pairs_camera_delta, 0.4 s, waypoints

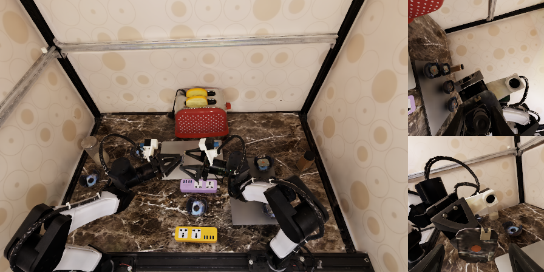R -64 86 776, -98 -21 6, 18 -59 79, 76. L -96 83 779, 90 -37 22, 4 -42 -90, 31. Camera 903, -3 -61 -79

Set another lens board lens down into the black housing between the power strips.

R: position x=+0 y=+0 z=+0 rotation rx=+0.1 ry=+0.1 rz=+0.1 grip=-10 | L: position x=+0 y=+0 z=+0 rotation rx=+0.0 ry=+0.0 rz=-0.1 grip=-11
